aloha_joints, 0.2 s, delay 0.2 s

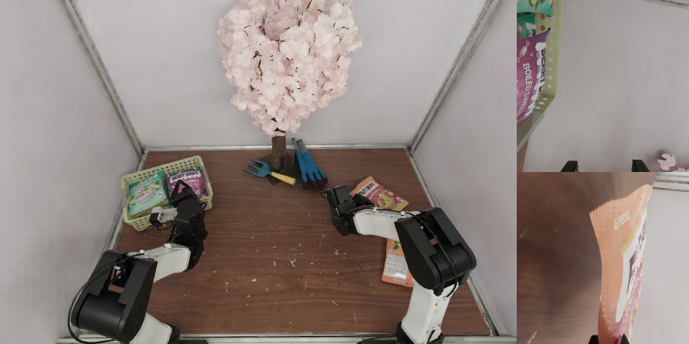R joints 21 108 57 -6 58 -40, 418 -299 71, 56 -69 -46, 33 -31 89, 10. L joints -16 87 31 50 -37 -104, 417 301 186, 92 38 -9, 1 21 98, 34. Camera -112 52 882, 64 2 -76, 0 -100 -2
[-0.273, 1.526, 0.548, 0.880, -0.653, -1.823, 0.36, 0.366, 1.889, 0.989, -0.106, 1.014, -0.699, 0.11]

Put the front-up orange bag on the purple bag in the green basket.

[-0.273, 1.526, 0.548, 0.880, -0.653, -1.823, 0.36, 0.367, 1.817, 1.018, -0.160, 1.024, -0.710, 0.00]
